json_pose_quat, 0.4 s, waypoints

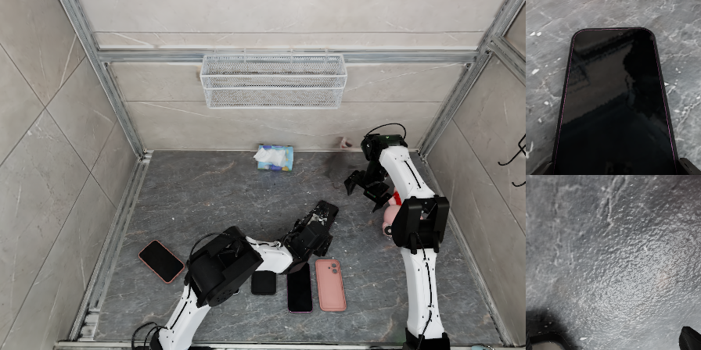R 465 -260 70, -8 6 -99, -71 -71 2, 91. L 371 -98 28, 71 -39 -58, -49 -87 -2, 74. Camera -108 68 899, 63 1 -77, 1 -100 0
{"right": {"position": [0.465, -0.260, 0.070], "rotation": [0.012, -0.922, 0.384, 0.051], "gripper": 0.091}, "left": {"position": [0.371, -0.098, 0.028], "rotation": [0.107, 0.859, -0.233, 0.443], "gripper": 0.074}}

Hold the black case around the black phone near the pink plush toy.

{"right": {"position": [0.448, -0.190, 0.069], "rotation": [0.008, -0.948, 0.313, 0.048]}, "left": {"position": [0.366, -0.096, 0.003], "rotation": [0.109, 0.863, -0.236, 0.433], "gripper": 0.056}}
